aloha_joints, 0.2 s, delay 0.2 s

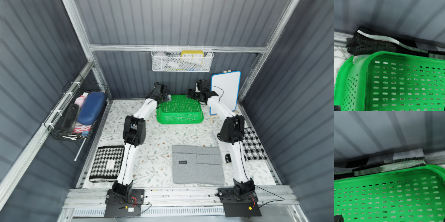R joints 16 142 135 -33 2 25, 638 -125 153, 74 19 -64, -4 -95 -32, 89. L joints -19 138 126 -27 -2 -28, 623 100 142, 74 -21 -64, 3 -94 35, 90. Camera -131 90 864, 65 -1 -76, -1 -100 1
[-0.332, 2.400, 2.193, -0.480, -0.038, -0.489, 1.00, 0.274, 2.473, 2.351, -0.569, 0.030, 0.438, 0.99]

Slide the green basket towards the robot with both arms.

[-0.334, 2.398, 2.191, -0.478, -0.036, -0.488, 1.00, 0.268, 2.519, 2.405, -0.579, 0.032, 0.441, 1.00]
